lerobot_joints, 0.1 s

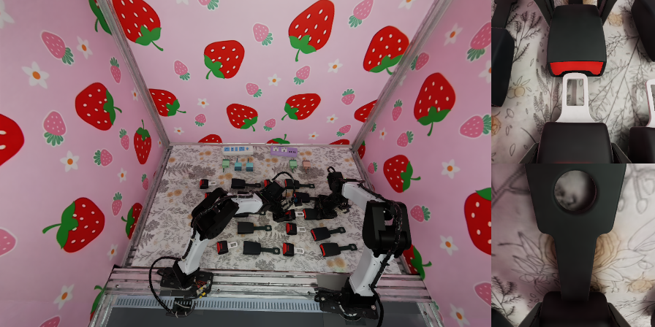R joints 6 113 75 -54 -16 87, 339 -225 22, -5 28 -96, -99 -15 1, 47. L joints -43 122 75 -6 26 30, 321 -93 22, 10 -69 -71, -99 -14 -1, 53. Camera -108 49 903, 62 9 -78, 13 -99 -1
{"right_j1.pos": 5.7, "right_j2.pos": 112.9, "right_j3.pos": 74.9, "right_j4.pos": -53.9, "right_j5.pos": -16.3, "right_j6.pos": 86.5, "right_grip.pos": 49, "left_j1.pos": -43.3, "left_j2.pos": 122.3, "left_j3.pos": 75.3, "left_j4.pos": -5.7, "left_j5.pos": 26.0, "left_j6.pos": 30.4, "left_grip.pos": 55}

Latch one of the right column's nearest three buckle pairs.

{"right_j1.pos": 5.7, "right_j2.pos": 112.9, "right_j3.pos": 74.9, "right_j4.pos": -53.9, "right_j5.pos": -16.3, "right_j6.pos": 86.5, "right_grip.pos": 36, "left_j1.pos": -44.9, "left_j2.pos": 124.8, "left_j3.pos": 75.0, "left_j4.pos": -3.3, "left_j5.pos": 24.4, "left_j6.pos": 28.2, "left_grip.pos": 42}
